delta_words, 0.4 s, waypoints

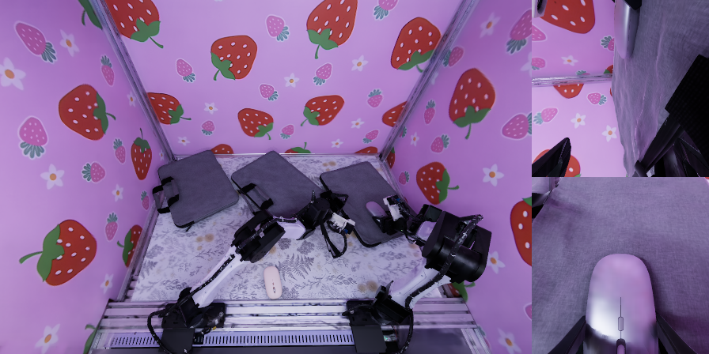R 478 834 474, -32 60 73, 92 0 40, 58. L 313 808 519, 80 21 56, -17 98 -13, 92. Camera 879, -1 77 64, 100 1 0

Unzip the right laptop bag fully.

R right 2 down 12 near 7 tipnear 3 cw 1 tipright 1 close 6 L right 1 down 4 near 2 cw 1 tipleft 1 open 1
